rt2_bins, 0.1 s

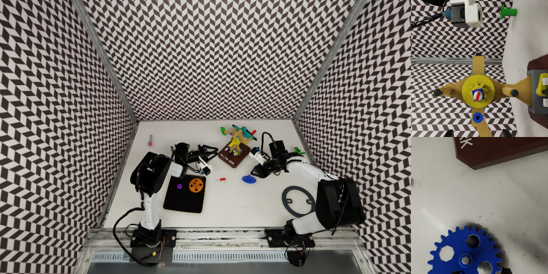R 292 -188 73, 20 48 -85, 60 -75 -28, 27. L 370 17 148, 25 -97 -1, -3 0 -100, 34. Camera -120 56 881, 63 1 -78, 0 -100 -2

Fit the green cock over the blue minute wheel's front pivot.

0 127 127 127 128 131 129 179 128 128 128 128 128 128 162
